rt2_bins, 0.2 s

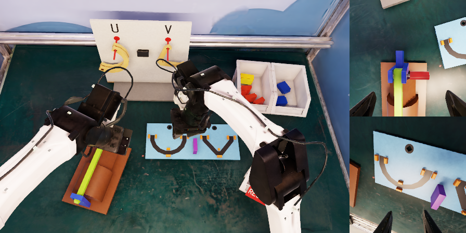R 356 -57 96, -11 23 -97, 19 -95 -25, 40. L 330 149 134, 35 -4 -94, -27 -96 -6, 97. Camera -2 -3 859, 48 -4 -88, -2 -100 3

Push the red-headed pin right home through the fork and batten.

0 129 122 122 119 132 121 149 128 128 128 128 128 128 1
